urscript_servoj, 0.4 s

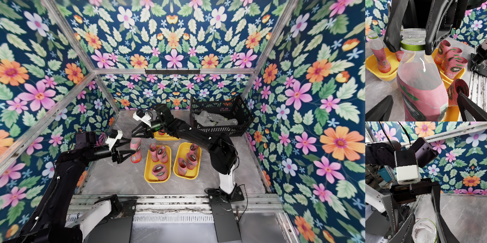R joints 44 110 93 6 -60 4, 283 158 322, -23 97 -11, 95 20 -26, 27. L joints 10 63 56 -54 66 48, 244 189 264, 34 -86 -38, -89 -42 18, 83. Camera -56 -50 803, 63 -7 -78, -11 -99 0
servoj([0.7684, 1.9281, 1.6299, 0.1023, -1.0427, 0.0780]) # right
rq_move(179) # right
servoj([0.1739, 1.0947, 0.9695, -0.9353, 1.1459, 0.8377]) # left
rq_move(26) # left

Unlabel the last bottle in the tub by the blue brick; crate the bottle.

servoj([0.7684, 1.9281, 1.6299, 0.0950, -1.0427, 0.0780]) # right
rq_move(255) # right
servoj([0.0092, 1.0798, 0.8682, -0.5524, 1.0113, 0.5360]) # left
rq_move(24) # left
